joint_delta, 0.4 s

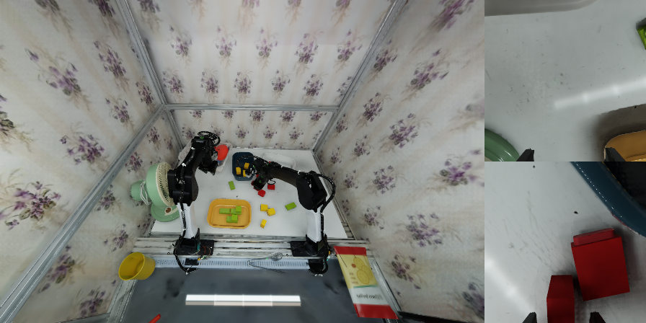R joints 33 120 88 -47 -4 -20, 355 -43 38, 15 19 -97, 82 -58 1, 30. L joints -8 116 111 -86 1 10, 374 256 155, -1 -1 -100, -28 -96 1, 43. Camera -148 66 854, 66 -1 -75, 1 -100 2

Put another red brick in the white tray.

R501504495501500502496 L500500500500500500499
